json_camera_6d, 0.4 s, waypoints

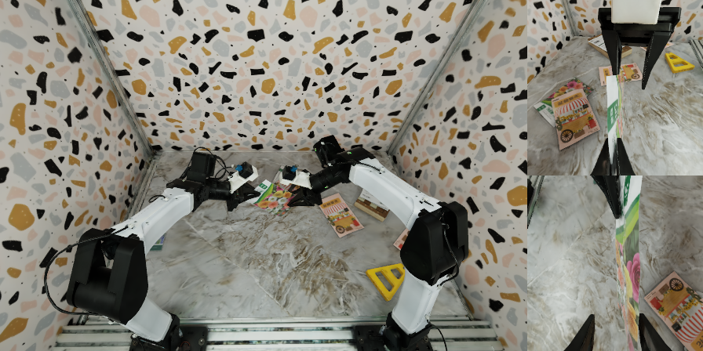R 86 72 730, -71 47 52, -2 -75 66, 40. L -23 55 711, 89 12 45, 21 76 -62, 5. Camera 795, 1 -64 -77
{"right": {"position": [0.086, 0.072, 0.730], "rotation": [-0.703, -0.460, -0.542, -0.019, -0.750, 0.661], "gripper": 0.040}, "left": {"position": [-0.023, 0.055, 0.711], "rotation": [0.410, -0.641, -0.649, 0.211, 0.759, -0.616], "gripper": 0.005}}

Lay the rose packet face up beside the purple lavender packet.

{"right": {"position": [0.086, 0.068, 0.730], "rotation": [-0.703, -0.453, -0.548, -0.012, -0.764, 0.645], "gripper": 0.040}, "left": {"position": [-0.022, 0.059, 0.708], "rotation": [0.403, -0.648, -0.647, 0.197, 0.751, -0.630], "gripper": 0.000}}
